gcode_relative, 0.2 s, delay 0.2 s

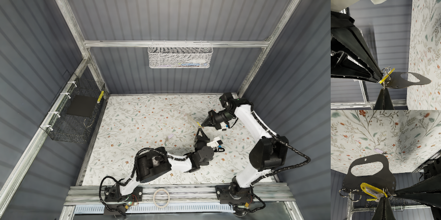R 318 -151 200, 0 69 -72, -100 7 7, 2. L 293 -129 186, 100 -8 -1, 0 8 -100, 2. Camera -104 78 900, 61 -1 -79, -2 -100 0

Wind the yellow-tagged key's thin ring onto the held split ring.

T1 G91 G1 X0.9 Y0.9 Z0.3 A0.3 B0.0 C0.2 S0.0
T2 G91 G1 X0.2 Y0.6 Z0.9 A0.1 B0.0 C-0.2 S0.0
